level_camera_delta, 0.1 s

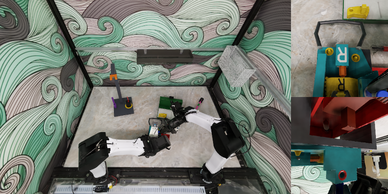R 90 770 351, -77 58 -27, 33 0 -94, 9. L 49 789 342, 12 66 74, 99 1 -17, 10. Camera 879, 0 77 64, 100 0 0

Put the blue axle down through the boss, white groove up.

R500503500500500500491 L510500499499502499490
